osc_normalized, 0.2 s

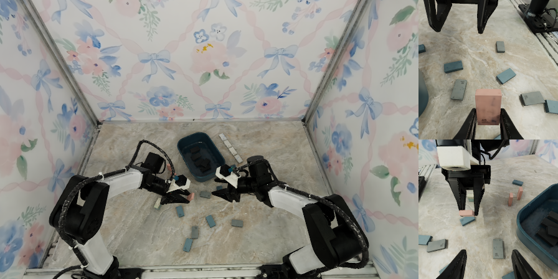R 284 -61 131, 18 89 -41, 98 -21 -4, 53. L 262 55 88, -17 -84 -52, -98 17 5, 23. Camera -113 -22 907, 63 -2 -78, -2 -100 0

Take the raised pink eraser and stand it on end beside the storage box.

[-0.009, 0.074, 0.003, 0.037, 0.000, 0.071, -0.17, 0.009, 0.004, 0.005, -0.076, 0.005, 0.070, 0.76]
